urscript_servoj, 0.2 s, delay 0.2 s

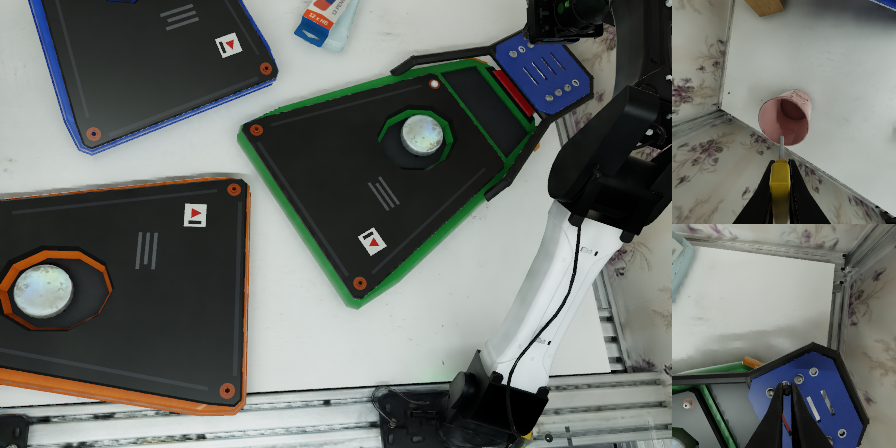R joints -18 139 134 -64 -8 -23, 534 -460 118, 41 1 -91, 9 -100 3, 10. L joints 11 130 140 -82 0 76, 484 399 197, 32 6 -95, -86 -41 -31, 12. Camera -11 -5 735, 35 -20 -92, -7 -98 19
servoj([-0.3157, 2.4219, 2.3413, -1.1104, -0.1318, -0.3943]) # right
rq_move(229) # right
servoj([0.1971, 2.2644, 2.4464, -1.4355, 0.0029, 1.3320]) # left
rq_move(225) # left

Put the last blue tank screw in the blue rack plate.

servoj([-0.3234, 2.4175, 2.3152, -1.1265, -0.1478, -0.3958]) # right
rq_move(241) # right
rq_move(255) # left
